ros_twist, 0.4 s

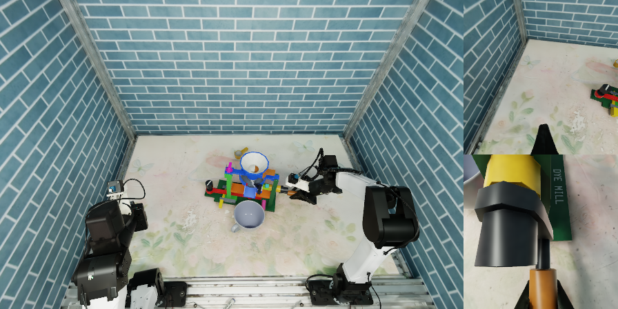R 343 -198 73, 17 64 -75, 98 -19 5, 21. L 187 343 296, 84 18 -51, 21 -98 0, 0. Camera -126 62 903, 64 -1 -77, -1 -100 1

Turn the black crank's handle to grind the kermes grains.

right_twist: {linear: {x: -0.022, y: 0.004, z: -0.002}, angular: {x: 0.02, y: 0.05, z: 0.00}}
right_gripper: {position: 0.020}
left_twist: {linear: {x: 0.000, y: 0.000, z: 0.000}, angular: {x: 0.00, y: 0.00, z: 0.00}}
left_gripper: {position: 0.000}
